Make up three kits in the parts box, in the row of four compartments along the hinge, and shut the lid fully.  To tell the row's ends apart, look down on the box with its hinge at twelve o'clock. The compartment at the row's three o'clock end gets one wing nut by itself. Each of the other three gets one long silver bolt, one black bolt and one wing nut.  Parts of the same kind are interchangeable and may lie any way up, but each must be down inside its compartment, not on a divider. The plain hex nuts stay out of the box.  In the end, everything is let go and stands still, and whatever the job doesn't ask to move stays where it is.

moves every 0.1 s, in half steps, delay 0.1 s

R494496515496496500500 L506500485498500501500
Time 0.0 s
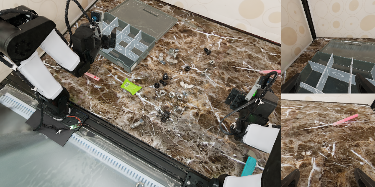C563 R604664331544551574587496451091 L464647403522517596597510476092

R489492529493494499500 L510500472495502503500
R474484569479480496487 L522502433487504510491
R460472605468468492487 L526502403479502516491
R451476621454452491479 L533514370464504527484
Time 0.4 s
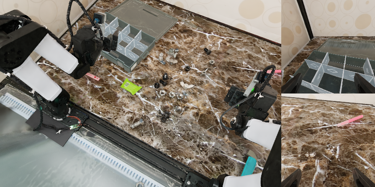C563 R602662337540554574590493456082 L469645397527519595595511471086

R448494612443444493485 L528538352451504539489
R444516597437436494478 L519562345439506555481
R436530586435428497485 L513572342431508566487
R428532584440420499486 L505576332430514571479
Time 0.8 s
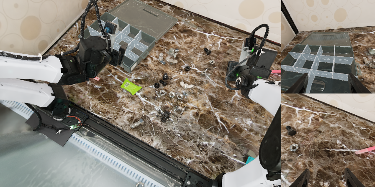C563 R597656360525566570597480484054 L482643373538536585589512455063

R424530581446414502493 L501570321430520571486
R422528578455418505500 L497566318432526567484
R421530572460422506500 L491562327436526561491
R425530558466434510500 L489562339440526549495
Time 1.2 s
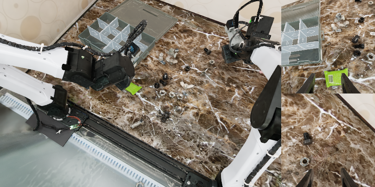C563 R591657379503580560595479524044 L492649344539571559572516433040

R429528546472444511500 L499554342444528540500
R441526521476458511500 L508544354452526529500
R452520504481470511500 L516534368458522523500
R461516487484482509500 L514526394469516517500
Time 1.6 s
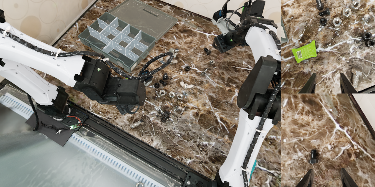C563 R584660391488584552586483548044 L495657320533589531556508417038

R471508484488488507500 L511520414477510513500
R474506487492492507500 L505514440484506509500
R479504491494494506500 L503508460490502506500
R479502496495494507500 L503502480495498503500
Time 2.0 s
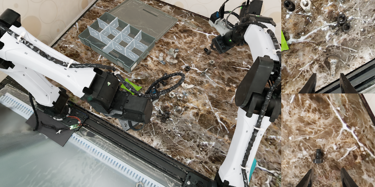C563 R583661390485586548584485552044 L498660306529594517548501412038

R479502496495494507500 L501500490
R482502496496496505500 L500498496
R488504495
R494504497
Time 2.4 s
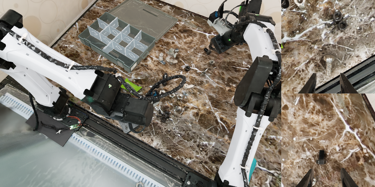C563 R581661390482587547583488554044 L498661304529594515549499413038

hold
hold
L495500503
R504498503 L493502504
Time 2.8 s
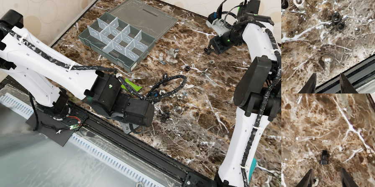C563 R580662389481587545583489555044 L499660304530594515549498413038

R504498503 L494502506
L497500504
L499500503
hold
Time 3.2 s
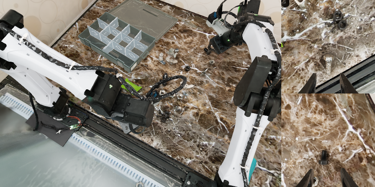C563 R580661389481587546583489555044 L498661304528595515549499413038

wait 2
R500512500 L499512498
R496524500500502500500 L497526495
R496546500500504500500 L497548495500498500500
R495566496 L495568496
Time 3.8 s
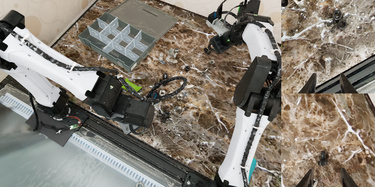C563 R580662390481587546583488555044 L498662304528595515549500413038

R496564497 L497568499
R497554502 L503558498
R498540505 L508538498498498492500
R497532504 L507528496498498492500
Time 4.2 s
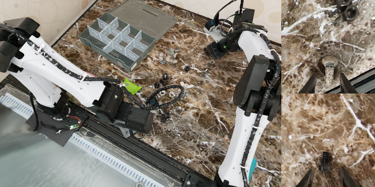C563 R580670389481587546583489554044 L497671303525595516550501413038

R496524500 L503518498499498494500
R496520497 L500512500
R494518494 L497510502
R496518493 L495512503
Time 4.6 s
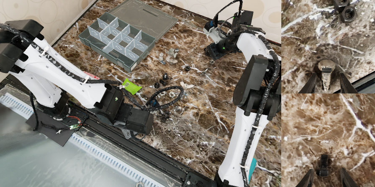C563 R580672390482586547583488554044 L498673303528595515550499414038

R495518491 L493512504
R495518491 L493512504
R496514493 L493508504
R499504498 L498504501
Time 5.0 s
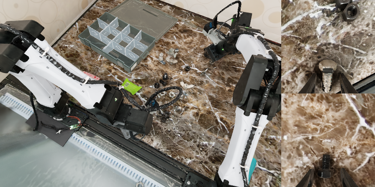C563 R579674389481587546584489554044 L498674303528595515550499414038

hold
hold
hold
hold
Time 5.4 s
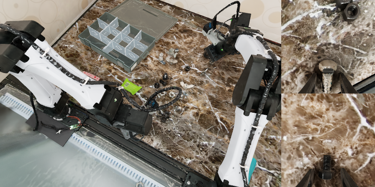C563 R579674389482587546584489553044 L498674303528595516551499414038

hold
R502500499500502500466 L498500501501500502471
R501500497500502500466 L498500501501500502471
R502498499500502500483 L498500501500500500485
R501498497500500500488 L498500501500500500495
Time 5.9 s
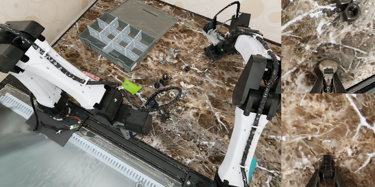C563 R579674389482587547584489553023 L498674303528595516551499414015

R501498497500500500488 L498500501500500500495
R501498497500500500488 L498500501500500500494
L500486500500500500504
L500472500
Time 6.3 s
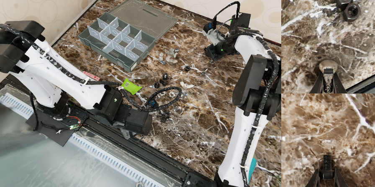C563 R579674389482587547584489553023 L498674303528595516551499414015

L498430501501502502500
L500388500
R499486498 L503348517500510500500
R501472497 L493338536502518503500
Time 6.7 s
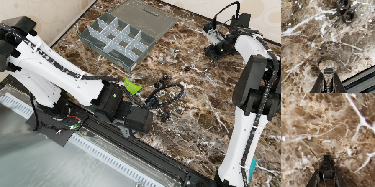C563 R579674389482586547584489553023 L498665303527595516550500414015

R499434498 L468370582508526514500
R498394497500498500490 L448404616508532523500
R487358498502494499490 L435444642508542527500
R475334500506490499490 L435462646507552528500
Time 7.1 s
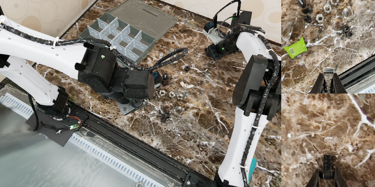C563 R579670388482588543584491553023 L496646318526595518546504411015

R448344485506486499490 L443474644505562525500
R423364469504482500490 L452476641503570521500
R390402451503480501490 L461480640503576517500
R372426447504478500490 L468484644502580515500
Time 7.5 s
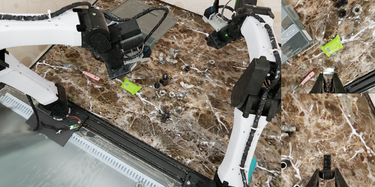C563 R572653386480588543581491557023 L484644345513598517530513405015

R358456442507476501490 L470492645500582516500
R354472451512476500490 L472494648501580513500
R358484462515480503490 L473496650500580512500
R363486471520482503490 L473496652500578512500
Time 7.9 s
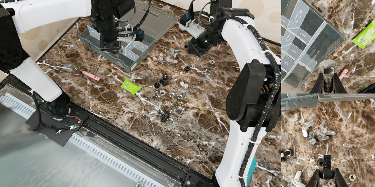C563 R548651373474591534572494569023 L476646371505599514501514401015

R378486483521488504490 L472498655499574510500
R391482490521490504490 L470500656499570510500
R414476502522496506490 L467502651498564508500
R429474505521498504490 L464504648498560508500
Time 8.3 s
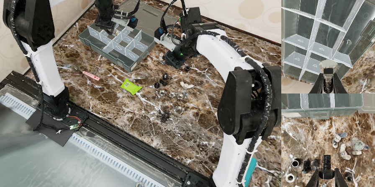C563 R528657364471591531564494576023 L470649398499599512472511405015

R451470511519500505490 L465504631497552506500
R466466517519502505490 L467502617497544506500
R480462522517502506490 L469500588496534505500
R488460523516502505490 L474498569495528503500
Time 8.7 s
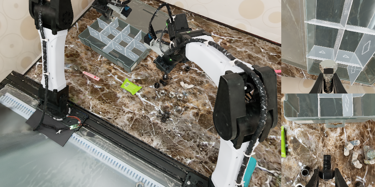C563 R521659361471590533563492577023 L465652423497599513452510413015

R490458524515502506490 L478494539494520501500
R491458521515502506490 L483492523493516499500
R489458522515500506490 L487490505495510498500
R488458520515500506490 L493488499496506497500
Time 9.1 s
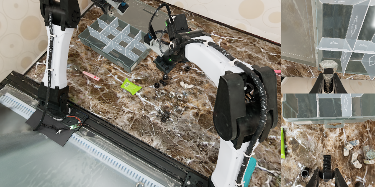C563 R521659362471590534564492576023 L462653431496599513445508417015

R490462519514500504490 L494488497496504497500
R493470516511500503490 L495488498
R495480512506500503490 L496488500
R497488511 L497490502
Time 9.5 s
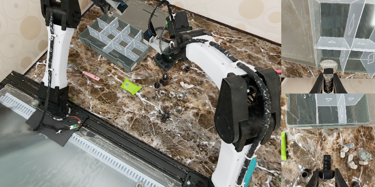C563 R520655363470588538564489576023 L462653431495599512443507418015

R498492508 L498492501
R499496503 L500494500
hold
R501506497 L505500497
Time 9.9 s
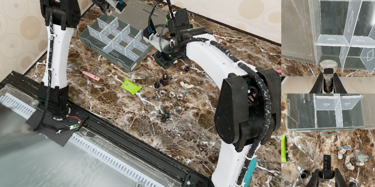C563 R519653365470587540565488575023 L461652431495599511443507418015

R501504497 L504500500
R501504497
R501504497
R501504497
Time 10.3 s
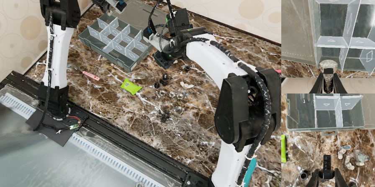C563 R519653365470587540565488575023 L461652431497599511443507418015

R501504497
R501504497
R501504497
R501504497
R502504499
R501504497
R501504497
R501504497
R502504499
R501504497
R499504498
R499516498 L500516500
R502530499 L501532502
R502558499 L500560500
R500582500 L501576502
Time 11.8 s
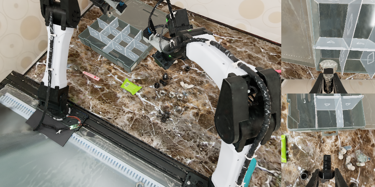C563 R519654364469587539564489576023 L461655430496600509443505418015

R497592504 L502570508
R499590510 L505554513510500497500
R498578513 L507532517511500496500
R498564513 L505522513510500497500
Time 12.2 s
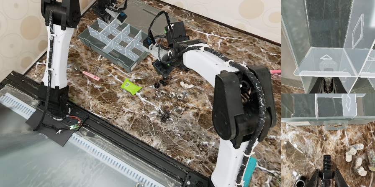C563 R519666363470588538564490576023 L461667430496600507443503418015

R497546511 L504504511508500498500
R498538508 L504498507506500499500
R497530504
R498528501
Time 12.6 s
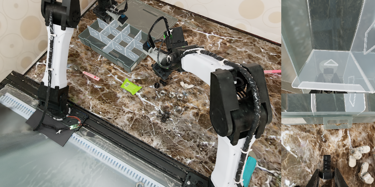C563 R519670364469587539564489576023 L461669431497599510443506418015

R500528500
R501528497
R501528497 L501498497
R501528497 L499494498
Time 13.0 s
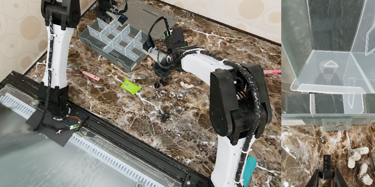C563 R519670365469586540564488576023 L461670431497599510443506418015

R501526497 L500490500
R501516497 L501490502
L501488502
L501488502
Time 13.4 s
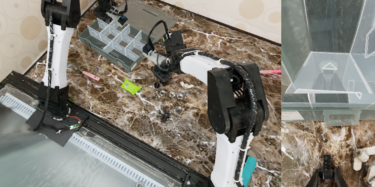C563 R519674364469587539564489576023 L461670431496600509443505418015

R499496503 L501488502
L501490502
L500494500
hold
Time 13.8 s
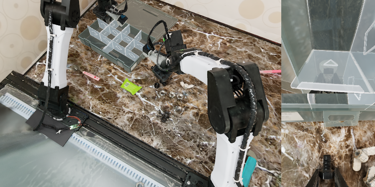C563 R519674364469587539564489576023 L461669431497599510443507418015

hold
hold
hold
R500498500500500500517 L500502500500500500514
R500498500500500500517 L500502500500500500507
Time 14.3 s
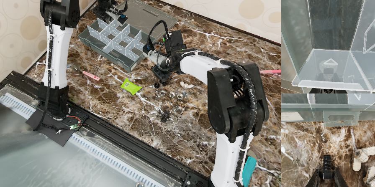C563 R519674364469587539564489576025 L461669431497599511443507418017

R500498500500500500513
hold
L499504498
L501504497
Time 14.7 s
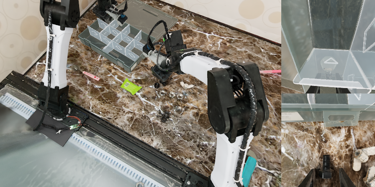C563 R519674364469587539564489576039 L461668431497599511443507418022

hold
R500484500 L500488500
R500468500 L501474502
R504426500498506501500 L501438502
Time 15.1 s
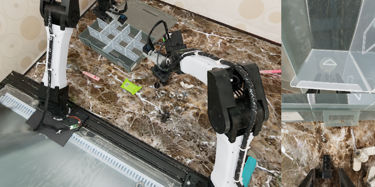C563 R519674364469587539564489576039 L461669431496599511443507418022

R507384501498512501500 L502404503
R532352491496524500500 L517394490500490496500
R558340481491536500500 L532406466493482492500
R599366461484552500500 L566434434488466486507
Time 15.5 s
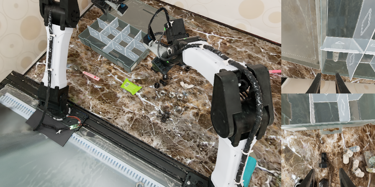C563 R519659365470587539568491573039 L463655434498599516445512417022

R638398448478564498500 L604450412487454480507
R667436435474576498494 L635468402487438473511
R675452432476582497494 L646482401488426466507
R677464431481586499494 L644502404484414463511
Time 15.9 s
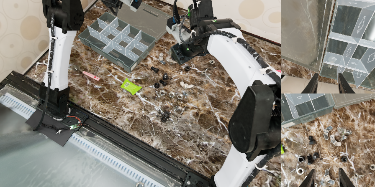C563 R539643361480589541587496549035 L479646421503599513463513408033

R677480427482588501500 L644514418485406460508
R678496424485588502500 L649518426484404459509
R677504427488588500500 L654520431483402457505
R672508430495582498500 L654520435483408457500
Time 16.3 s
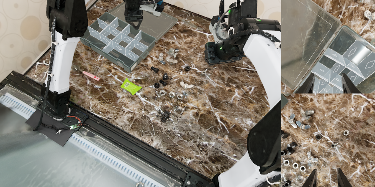C563 R567639352497592540600500507032 L500649405512599508503508400046

R669506434499578498500 L650520437483412457500
R653506442503564496500 L637518447484424463500
R638502453506554494500 L625514453486436467500
R609502465506538494500 L606510469489450472500
